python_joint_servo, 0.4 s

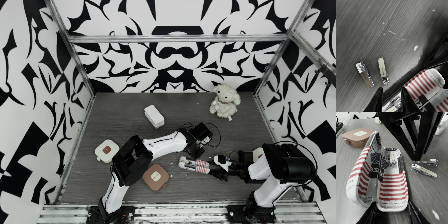R joints -2 100 10 34 -65 -52, 208 -156 16, 25 90 -35, 96 -27 -1, 43. L joints -54 119 89 -37 1 -1, 273 -89 60, 19 -32 -93, -82 -57 2, 23. Camera -122 67 885, 63 -1 -78, -1 -100 1
right.servo_j([-0.026, 1.741, 0.170, 0.598, -1.134, -0.908])
right.gripper.move(0.043)
left.servo_j([-0.940, 2.072, 1.562, -0.650, 0.021, -0.011])
left.gripper.move(0.023)

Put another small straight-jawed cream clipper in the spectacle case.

right.servo_j([-0.026, 1.741, 0.170, 0.595, -1.135, -0.908])
right.gripper.move(0.000)
left.servo_j([-0.932, 2.108, 1.560, -0.576, -0.066, -0.151])
left.gripper.move(0.024)
